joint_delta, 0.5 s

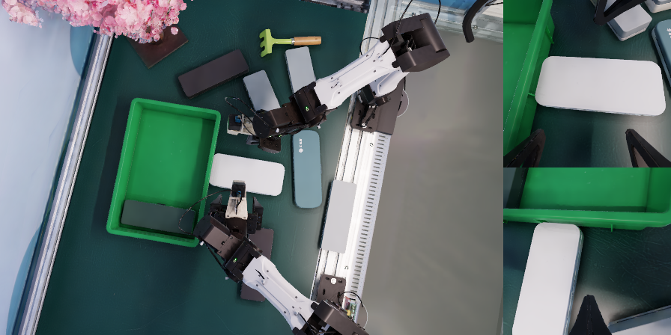R joints 38 85 43 -11 3 27, 296 -97 74, 51 31 -80, 20 -95 -24, 0. L joints -25 97 54 -19 33 48, 296 63 79, 13 -66 -74, -99 -15 -4, 84. Camera 250 88 1191, 3 -10 -99, -98 -22 0

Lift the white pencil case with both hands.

R507513511495478508500 L505525506482557548501
